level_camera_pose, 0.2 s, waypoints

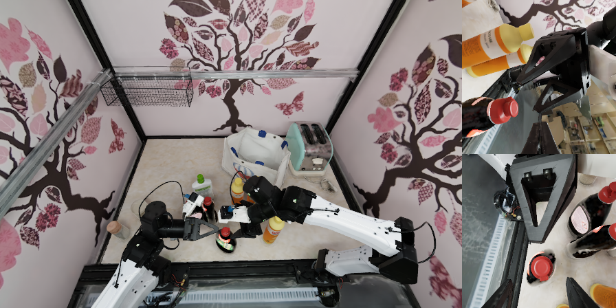R 6 625 212, -69 71 -14, -17 2 99, 57. L -53 616 200, 100 10 0, 9 -95 -31, 0. Camera 856, 0 76 64, 100 0 0
R502656303431571486483502599057 L487654300600510500509405469000

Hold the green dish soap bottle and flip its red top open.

R502658304432572488484501599056 L487654302600509503509406467000
